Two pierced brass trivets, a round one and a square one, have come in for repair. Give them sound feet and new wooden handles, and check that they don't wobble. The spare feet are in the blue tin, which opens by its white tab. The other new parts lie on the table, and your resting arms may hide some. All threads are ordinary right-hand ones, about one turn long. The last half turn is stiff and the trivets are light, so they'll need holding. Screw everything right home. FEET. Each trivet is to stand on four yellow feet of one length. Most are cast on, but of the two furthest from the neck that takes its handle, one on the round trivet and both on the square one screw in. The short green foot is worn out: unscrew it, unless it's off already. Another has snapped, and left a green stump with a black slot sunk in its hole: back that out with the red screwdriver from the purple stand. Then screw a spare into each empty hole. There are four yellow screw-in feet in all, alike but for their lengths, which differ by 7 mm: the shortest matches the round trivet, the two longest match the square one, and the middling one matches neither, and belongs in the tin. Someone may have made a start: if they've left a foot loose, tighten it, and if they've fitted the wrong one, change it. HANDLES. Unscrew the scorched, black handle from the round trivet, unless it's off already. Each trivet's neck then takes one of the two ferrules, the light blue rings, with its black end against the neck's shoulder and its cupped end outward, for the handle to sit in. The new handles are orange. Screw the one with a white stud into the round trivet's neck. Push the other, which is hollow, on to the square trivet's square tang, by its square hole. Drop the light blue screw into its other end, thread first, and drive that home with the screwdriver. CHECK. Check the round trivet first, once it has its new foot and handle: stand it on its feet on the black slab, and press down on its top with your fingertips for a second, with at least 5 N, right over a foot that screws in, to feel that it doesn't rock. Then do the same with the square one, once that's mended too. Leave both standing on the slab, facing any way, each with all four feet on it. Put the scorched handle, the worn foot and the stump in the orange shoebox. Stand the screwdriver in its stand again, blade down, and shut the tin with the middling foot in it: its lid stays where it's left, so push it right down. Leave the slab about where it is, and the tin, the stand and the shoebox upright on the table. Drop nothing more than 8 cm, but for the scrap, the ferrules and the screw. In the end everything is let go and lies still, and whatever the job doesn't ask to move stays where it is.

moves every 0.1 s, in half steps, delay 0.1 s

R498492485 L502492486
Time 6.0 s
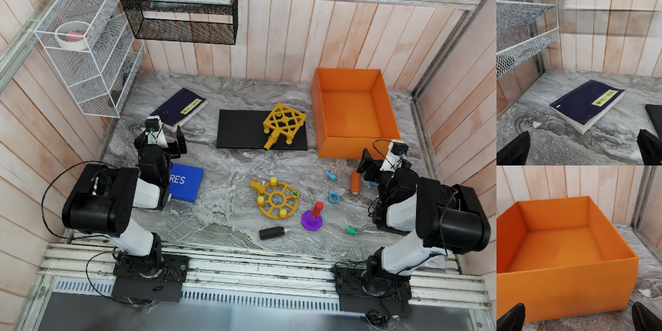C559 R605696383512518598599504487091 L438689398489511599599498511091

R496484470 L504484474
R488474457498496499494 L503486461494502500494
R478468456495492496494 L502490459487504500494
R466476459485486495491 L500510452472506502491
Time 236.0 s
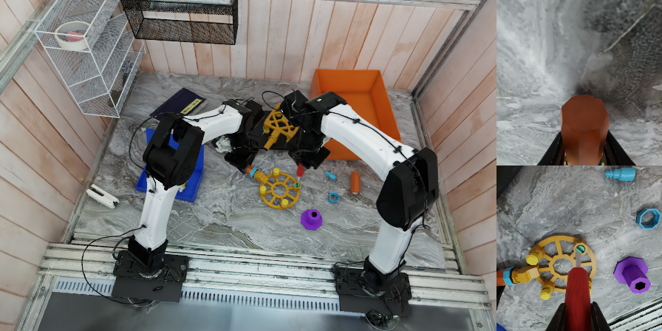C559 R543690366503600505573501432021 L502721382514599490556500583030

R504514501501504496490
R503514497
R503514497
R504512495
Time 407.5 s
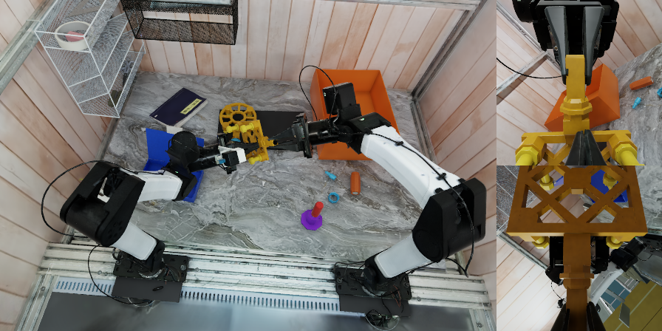C559 R517658364407536501526568431015 L509667368597494525522567429012

R507508510502506494490 L487488496503498497524
R509508513500508494490 L487490496
R513506519502508494490 L487490496
R513506519503508497490 L487492496
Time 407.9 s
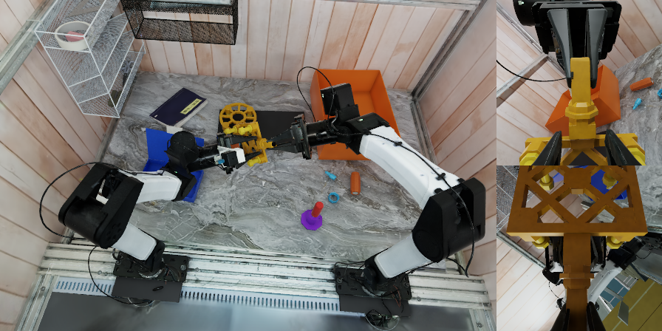C559 R516659363407536499527567431015 L509666368597493525523568430036

R510504515503508497490 L494498500
R508502515503506497490 L501504504
R505500510503506497490 L508506507
R504498507 L512508510
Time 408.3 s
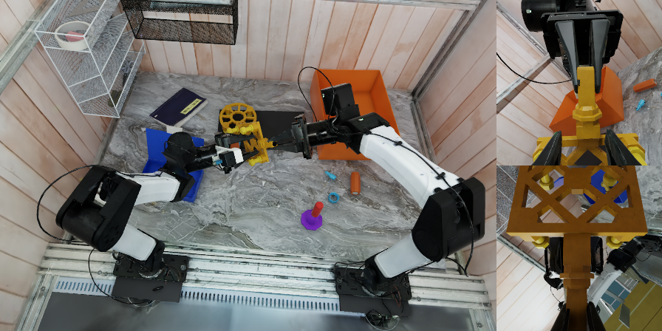C559 R517660364407538501526567430015 L508665368596492526524569431036

R501498502 L512510510
R500496500 L509508511
R500494500 L507502510
R500494500 L508500509
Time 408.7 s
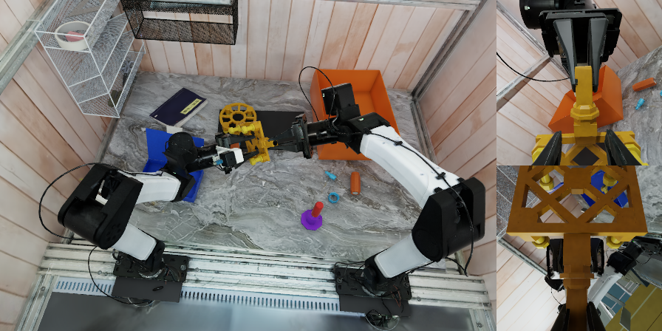C559 R517660365408539502526567430015 L508666368596493526524568431036

R500494500 L508500509
R500494500 L508500509
R500494500 L506502508
R500494500 L503502505
R500496500
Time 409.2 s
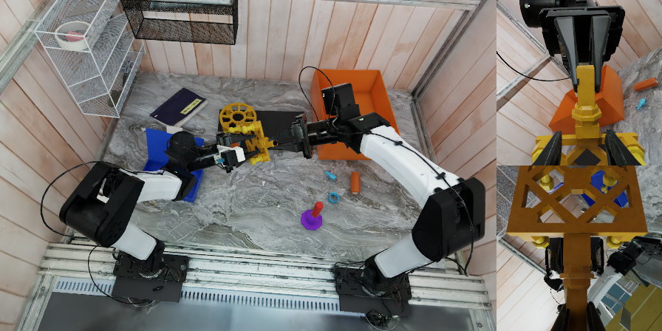C559 R517660365408539503526567430015 L509666369596493527524568431036

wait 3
L507500504
L514502508
L512502508
L510504507
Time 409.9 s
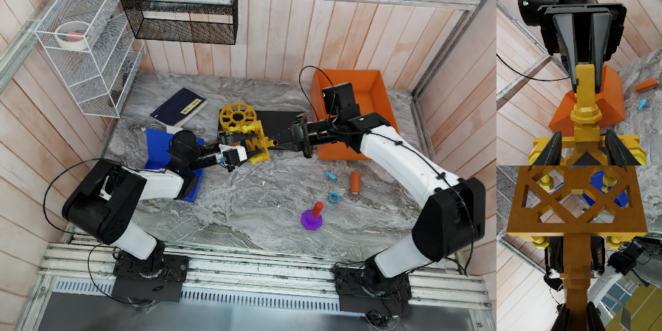C559 R517660365408539503526567431015 L511667370596493526524568431036

L510502507499500498500
L512502508
L512504508
L512502508
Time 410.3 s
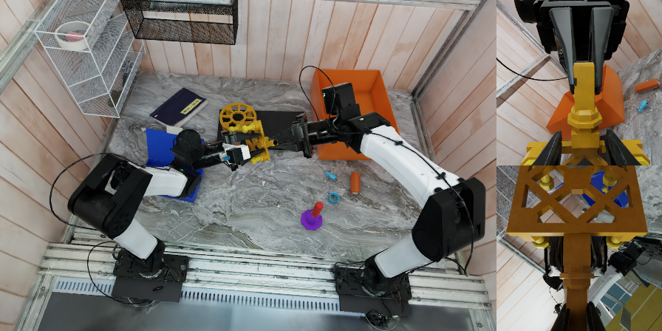C559 R517660365408539503526567431015 L513668371596493526524567430036

L510500507
L507498506
L503498505
L499496504
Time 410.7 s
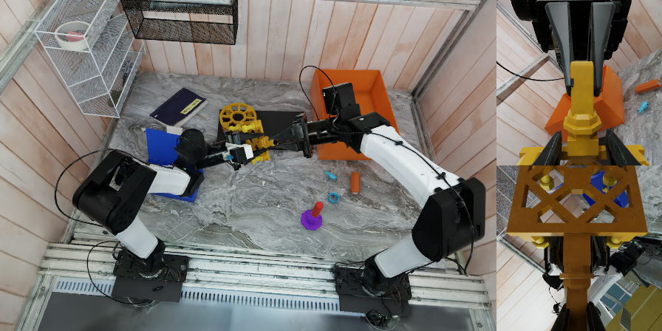C559 R517660365408538503526567431015 L514668372596493526524567430036

R499498496 L499496502
L499498502
L499498502
L499498502502498499464
L499498502502498499464
L499500502501500498479
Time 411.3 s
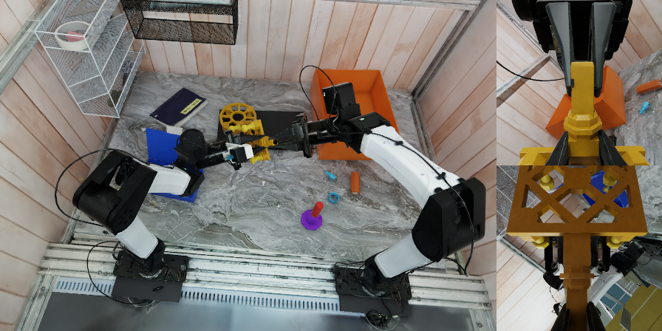C559 R517660365408538503526568431015 L514668372596492526525567430022

L499500502500500500479
L499500502500500500478
hold
hold
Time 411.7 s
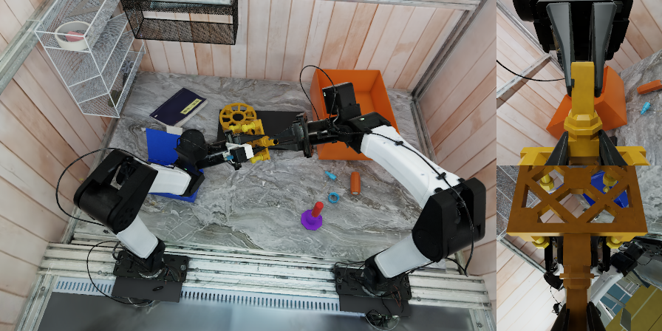C559 R517659365408538504525568431015 L514667372596491526525567430022

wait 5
R501502498500498500528
R501502498500498500528
R500504500500500500522
R500514506 L499494498
R500518508497504495500 L499490498
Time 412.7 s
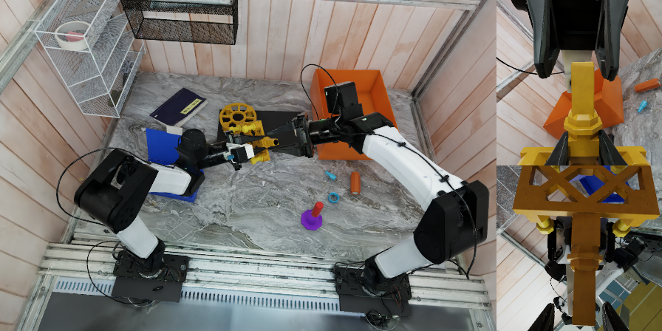C559 R517657364407536502525569432042 L515669372596493526524566429022

R501518511497504495500 L499490496
R501518511497504495500 L499490496
R501518511497504495500 L499490496
R517510507 L499490498
R534502504 L499490498
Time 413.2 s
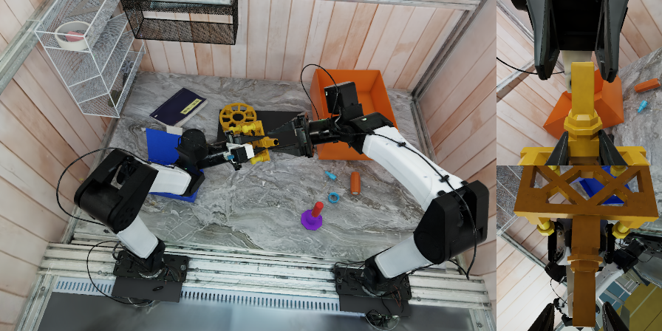C559 R517658364407537503525569432042 L515669372596493526524566429022

R556498500500502494500 L499492498
R571492494502500492500 L499494498
R570504483515498477505 L499496498
R565520471526498462505
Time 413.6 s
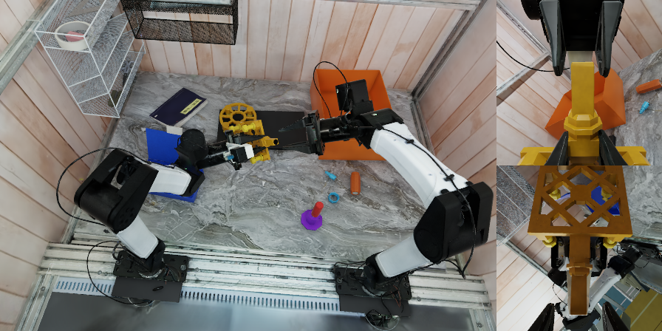C559 R527659368409542508526569432044 L514668372596492526525567430022

R562542466536492440506
R566556467541488424500
R571572473541478412506
R572582473536468404500
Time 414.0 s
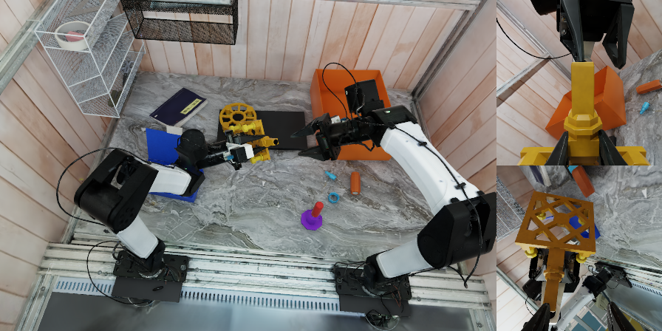C559 R536665365425565515549569447051 L515668372596492526525567430022

R577584473527456400505
R579586473520448397500
R580590476507440398500
R583592472498434399500
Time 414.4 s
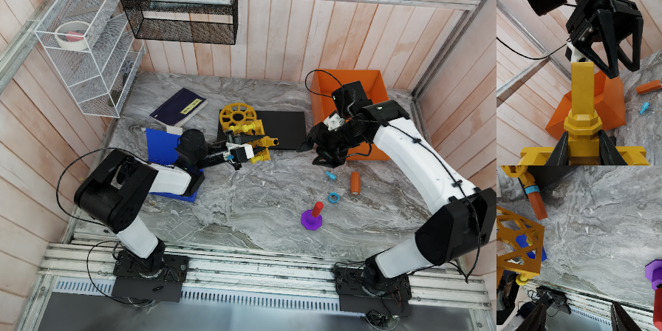C559 R544677363458590513586544472056 L515668372596492526525567430022

R588588470489432409500
R593584469484430418500
R604598466486450442500
R613616462488468463500
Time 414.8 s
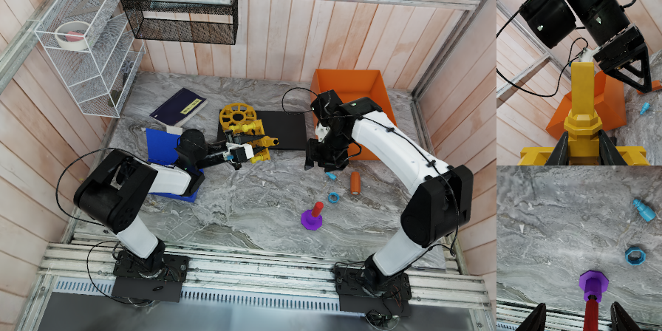C559 R553690361492600503600508502056 L514668372596492526525567430022

R607618461490484478500
R594592480499490489500
R554552499509492497500
R534532504511492499500
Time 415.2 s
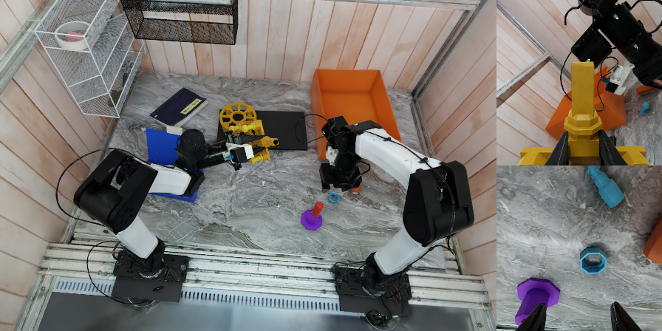C559 R569709355500600495600500506056 L514668372596492526525567430022

R516514501508494500500
R512504495
R509498490
R508496486
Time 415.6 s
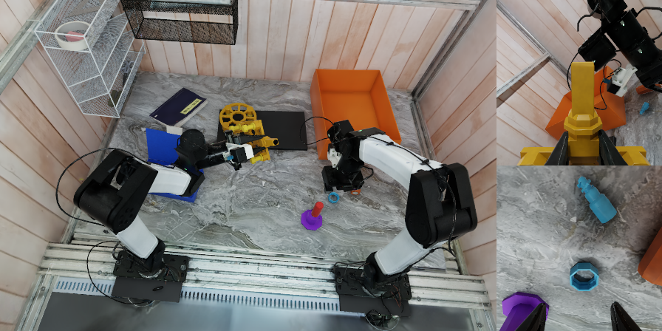C559 R570711357499600500600501509056 L514668372596492526525567430022

R509498482
R510498480495500496500
R509498484
R508500488
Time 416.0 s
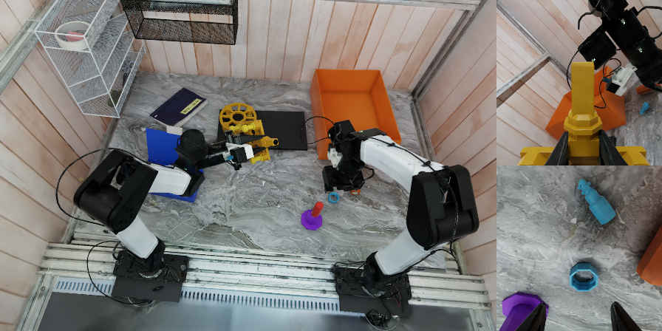C559 R570711357499600501600500509056 L514668372596492526525567430022

R505500489
R505500491
R502500494
hold
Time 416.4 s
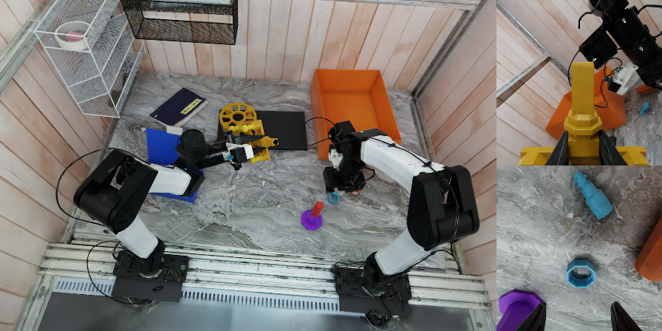C559 R571711355501600499600500509056 L514668372596492526525567430022

hold
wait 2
R499512502
R501524504
R502542507
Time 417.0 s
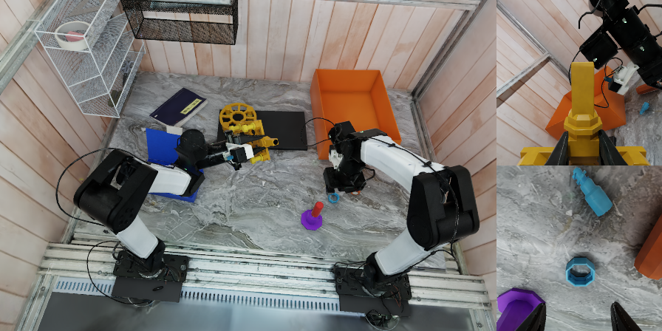C559 R571711355501600498600499509056 L514668372596492526525567430022

R502556513
R500560515
R497558516
R495542517
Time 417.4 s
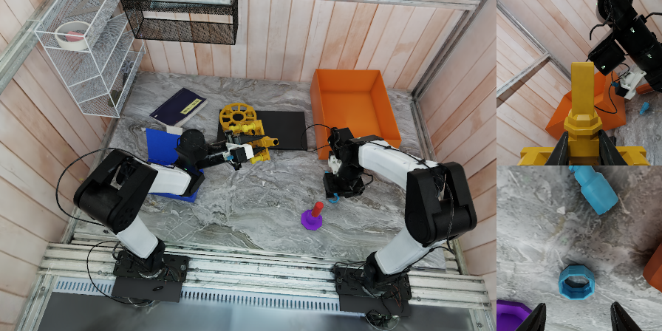C559 R572718354501600497600499509056 L514668372596492526525567430022

R495532517
R496522513
R497518510
R498516506
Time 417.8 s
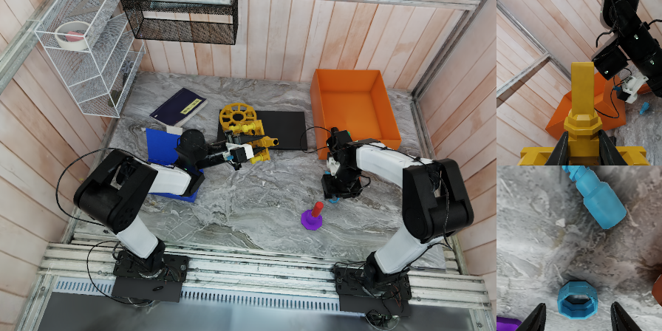C559 R572720355501600499600499509056 L514668372596492526525567430022

R499516504
R499516504498498499495
R499516504498498499495
R499512502498500499492
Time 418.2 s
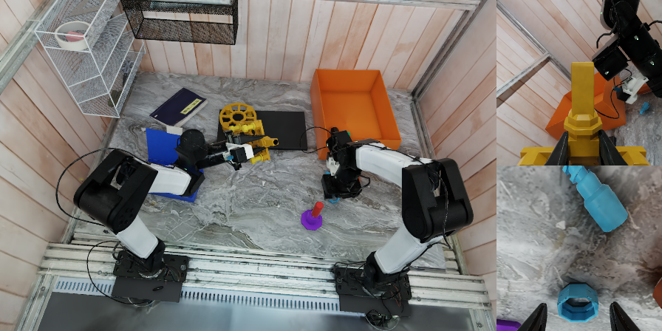C559 R572722355501600498600499509052 L514668372596492526525567430022

R499508502500500500492
R499502502500500500492
R500502500500500500492
R500500500500500500492
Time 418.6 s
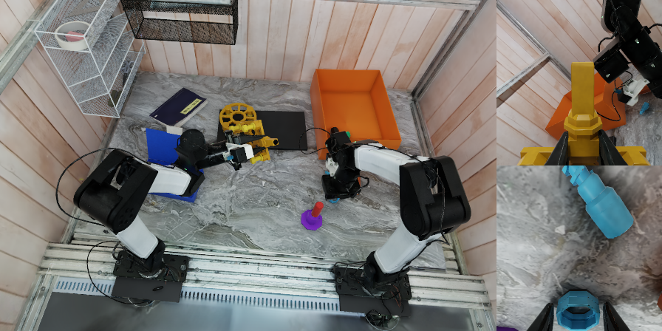C559 R572722356501600498600499510040 L514668372596492526525567430022

R500500500500500500492
R500500500500500500492
R500500500500500500492
R500500500500500500492
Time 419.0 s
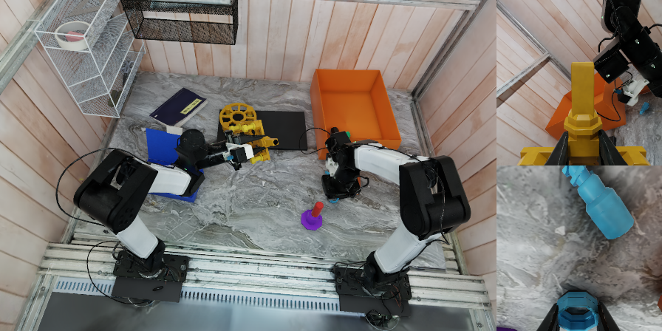C559 R572722356501600498600499510032 L514668372596492526525567430022

R500500500500500500495
R500500500500500500495
R500500500500500500506
hold
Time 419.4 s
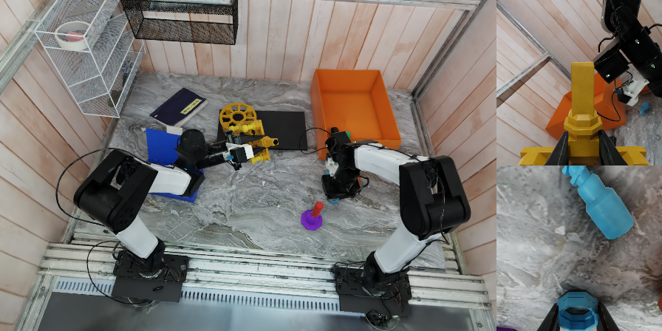C559 R572722356501600498600499510031 L514668372596492526525567430022

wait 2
R500480500
R500460500
R489428503508494502500
R477398506515488505500
R448364506530476511500
R425348501538464513500
